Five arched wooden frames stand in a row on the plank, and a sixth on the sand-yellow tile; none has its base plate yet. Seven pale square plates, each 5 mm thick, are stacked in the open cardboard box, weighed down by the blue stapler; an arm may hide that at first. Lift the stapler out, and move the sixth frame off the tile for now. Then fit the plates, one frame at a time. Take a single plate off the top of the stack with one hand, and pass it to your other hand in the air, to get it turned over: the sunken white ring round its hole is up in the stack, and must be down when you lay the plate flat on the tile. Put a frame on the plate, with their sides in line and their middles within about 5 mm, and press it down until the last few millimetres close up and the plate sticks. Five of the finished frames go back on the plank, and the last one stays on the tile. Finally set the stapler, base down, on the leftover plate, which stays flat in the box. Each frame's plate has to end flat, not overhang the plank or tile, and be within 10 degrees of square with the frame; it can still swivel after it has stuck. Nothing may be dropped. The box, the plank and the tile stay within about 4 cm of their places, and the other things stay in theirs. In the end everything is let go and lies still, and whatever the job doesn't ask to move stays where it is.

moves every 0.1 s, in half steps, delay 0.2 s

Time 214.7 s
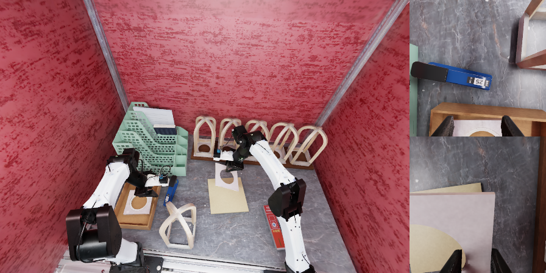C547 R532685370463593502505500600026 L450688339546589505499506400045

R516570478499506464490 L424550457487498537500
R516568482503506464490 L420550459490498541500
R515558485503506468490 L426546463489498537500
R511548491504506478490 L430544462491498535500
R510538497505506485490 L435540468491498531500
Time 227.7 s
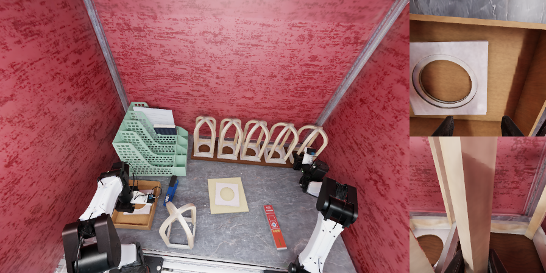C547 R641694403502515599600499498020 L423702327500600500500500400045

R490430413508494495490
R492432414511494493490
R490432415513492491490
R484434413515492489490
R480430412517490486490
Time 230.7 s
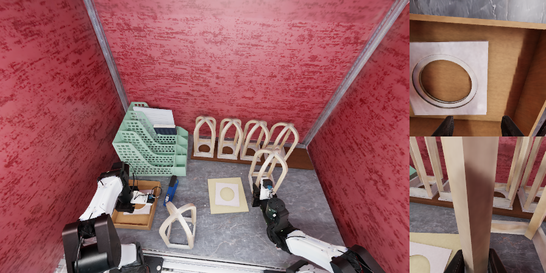C547 R565685349491521597599495510020 L423702328500600500500500400045

R437456496517516508490
R435462494515514509490
R435468492513514509490
R435466492511514511490
R431466492511514511490
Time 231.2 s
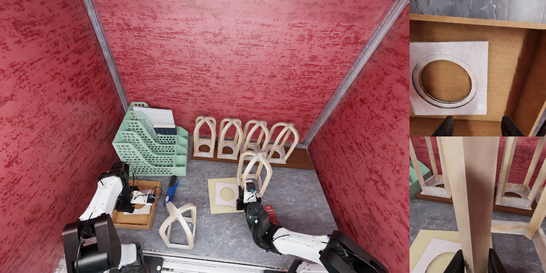C547 R548685346492520598599493509020 L423702328500600500500500400045

R431470490509514511490
R433478490507514509490
R439488490507512507490
R449492491507512505490
R459496492505512506490
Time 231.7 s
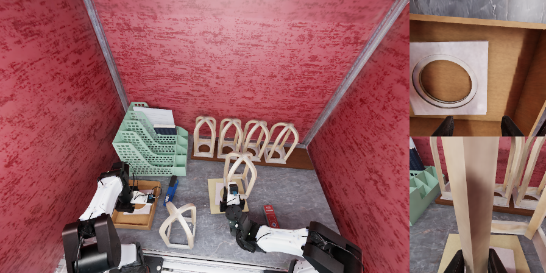C547 R530683344492517598600495509020 L423702328500600500500500400045

R475492494505512506490
R489498495505510508490
R500506496507510505490
R502510498505508506490
R502506498507506507490
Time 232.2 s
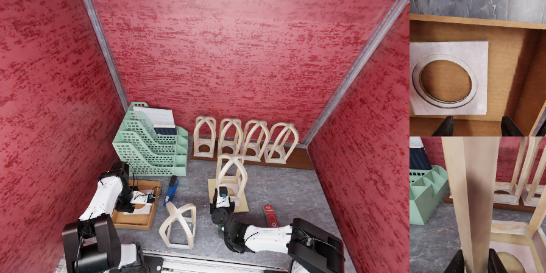C547 R521685342494517598600495507020 L423702328500600500500500400045

R504498498507506509490
R506494497507506509490
R508500497507506509490
R510504497507506507490
R512506495507506507490
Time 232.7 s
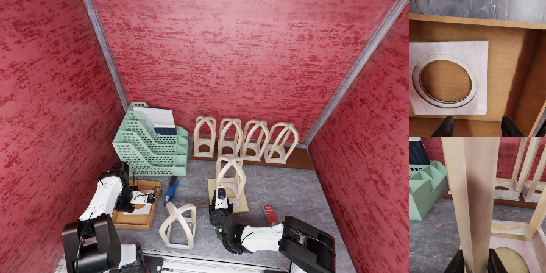C547 R521688342495518598600495506020 L423702328500600500500500400045

R512502495507506505490
R512494495507506507490
R510490495507506507490
R510490495505504506490
R510492495505504506490
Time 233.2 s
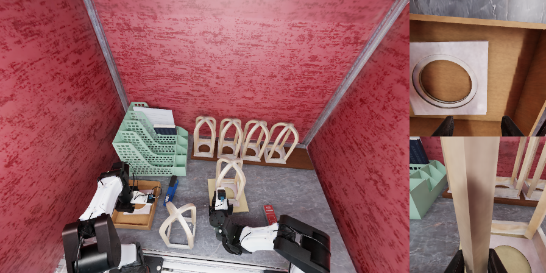C547 R521690342496517598600495505020 L423702328500600500500500400045

R510492495505504506490
R510492497504504504490
R506492499504504504490
R502492500
R500496500
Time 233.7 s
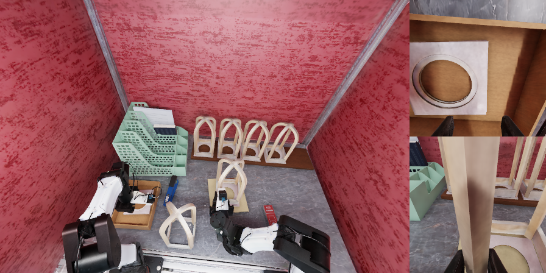C547 R522690341497516599600497504020 L423702328500600500500500400045

hold
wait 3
R502510498
R502518496
R502524496
R500528498
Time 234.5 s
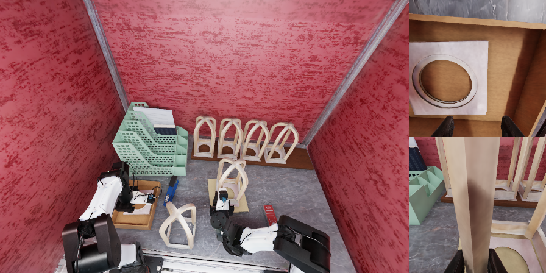C547 R522689341498514599600498503020 L423702328500600500500500400045

R500524500
R500518500
R500516500
R500516500
R500516500
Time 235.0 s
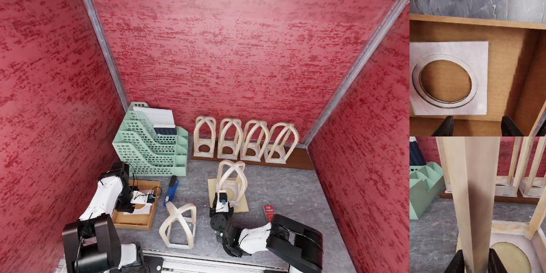C547 R522693341497514599600498503020 L423702328500600500500500400045

R502516500
R500528498493496495490
R499538494491494491490
R501550492487492487490
R501562490482490484490
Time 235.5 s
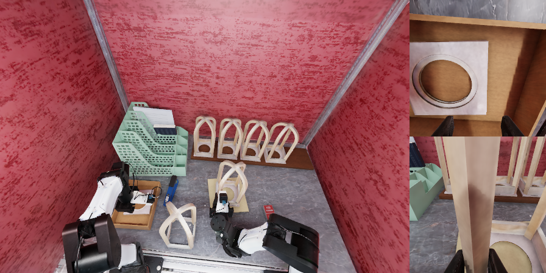C547 R522694341498513599600499502020 L423702328500600500500500400045

R501558490482490484490
R501550492485492485490
R501550492485492485490
R503550492485492485490
R502532496491496491490
R502512500497498494490
R502490502502502500490
R500470504506504503490
R500452504504502504490
R502432502502502502490
R500426502500500500490
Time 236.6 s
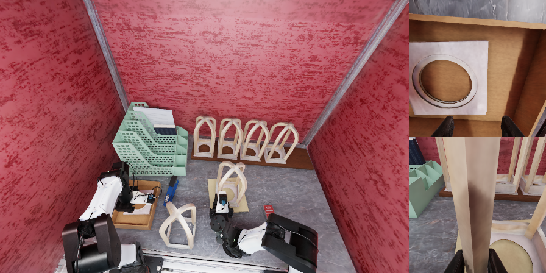C547 R522695341497514599600498503020 L423702328500600500500500400045

R498430500500500500490
R494452503
R494472503
R492476503
R490472505
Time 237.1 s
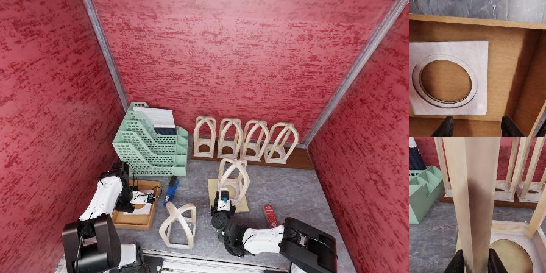C547 R523687340498515599600497503020 L423702328500600500500500400045

R490468505503498506490
R488466505505498508490
R490468505505498508490
R494476505505500506490
R496488502
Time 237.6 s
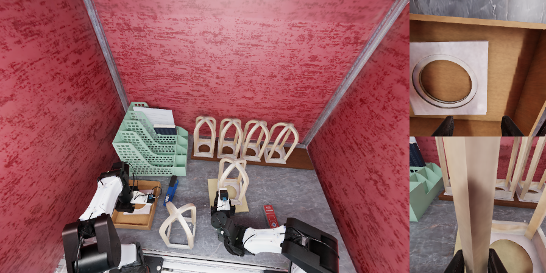C547 R523687340498516599600495503020 L423702328500600500500500400045

R498494500
hold
hold
R529496509 L502522500
R558496517 L502546498500498500500
R558498515 L502546498
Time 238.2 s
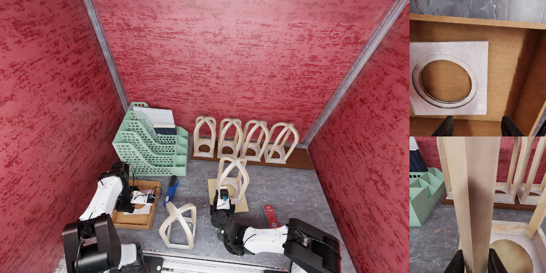C547 R522685341497515599600497503020 L423702328500600500500500400045

R574504519 L500542502
R572508517 L497534512504494502500
R582510518 L499540510504494500500
R588508522 L499532506
R584506522 L499520506
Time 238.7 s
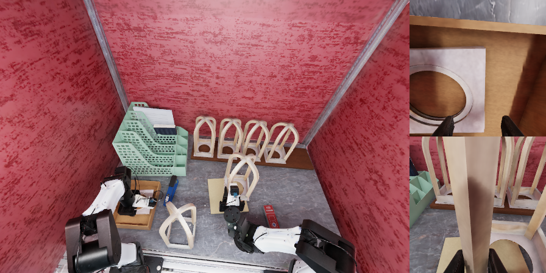C547 R534683344499514599600497502020 L423710326500600499501499400045

R578506521500492500490 L499508508
R576506519500490500490 L501506506
R576504517500490500490 L502508502
R572504515500490500490 L504508500
R572504513500490500490 L504508498
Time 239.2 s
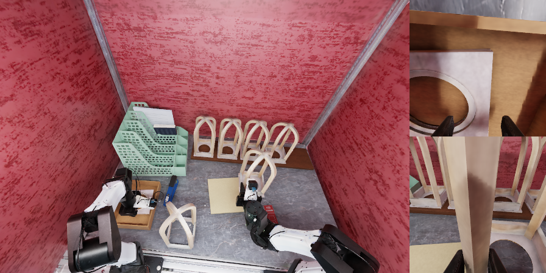C547 R554683350501515599600497499020 L423713327500600500501500400045

R570504514500488500490 L502506500
R567504512502488500490 L502506498
R567504510502486500490 L502506498
R567504508502486500490 L504506498
R563500506502486502490 L504506500
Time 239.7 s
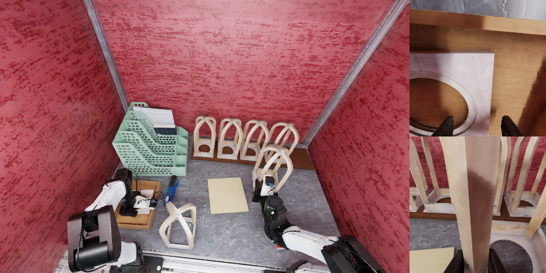C547 R571682353503515599600497497020 L423714327500600500502500400045

R563496504504484502490 L502506500
R562496502504484502490 L502506500
R558498501504484502490 L502506498
R558496501504484500490 L504506498
R558496501506484499490 L504506498
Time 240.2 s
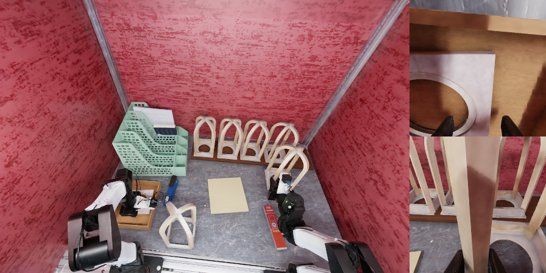C547 R591683356504517598600497496020 L422714327500600500502500400045

R558496503506484499490 L502506498
R559494507506484499490 L502504500
R559486509508484499490 L502504500
R559480511510484497490 L502504500
R561484508508484497490 L502504500
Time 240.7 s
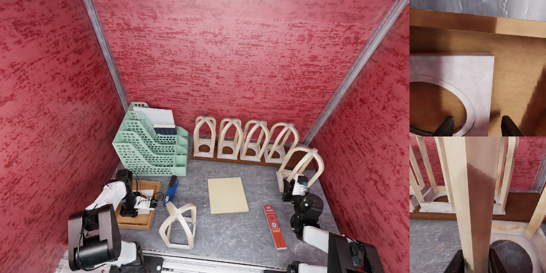C547 R608685355504519598600499496020 L423715327500600500502500400045

R563488508508484497490
R561490508506484497490 L502502500
R560496520506486497490 L500502500
R557498533506486497490 L500504500
R547504534504486500490
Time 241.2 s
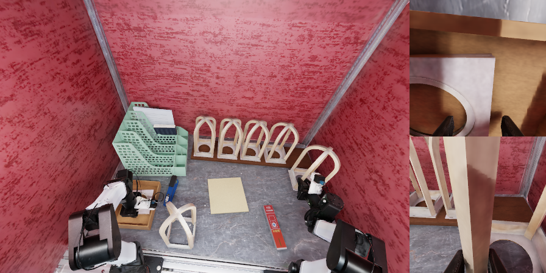C547 R625683356503516599600498497020 L423716327500600500503500400045

R539504549504488500490 L500504500
R530504561504490500490
R520506558502490500490 L500502500
R512512563500492500490
R501518572498494502490
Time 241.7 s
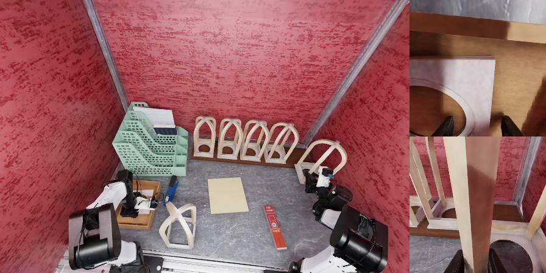C547 R636682364501515599600498499020 L423716327500600500503500400045

R498522564498494502490
R502526568496498504490
R509528571496500504490
R510526563496500504490
R508528566497500506490
